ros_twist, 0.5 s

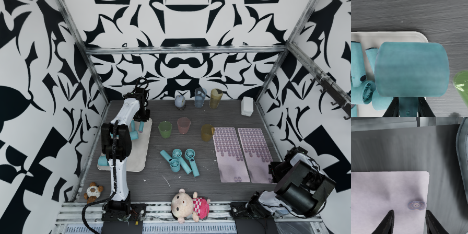R 148 -454 30, 3 -2 -100, -100 3 -3, 40. L 474 259 111, 22 5 -97, -6 -100 -7, 22. Camera -119 66 887, 62 -1 -78, -1 -100 0

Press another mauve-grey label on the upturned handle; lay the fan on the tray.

right_twist: {linear: {x: 0.000, y: 0.001, z: -0.002}, angular: {x: 0.00, y: 0.00, z: 0.00}}
right_gripper: {position: 0.041}
left_twist: {linear: {x: 0.000, y: -0.001, z: 0.000}, angular: {x: 0.00, y: 0.00, z: 0.00}}
left_gripper: {position: 0.010}
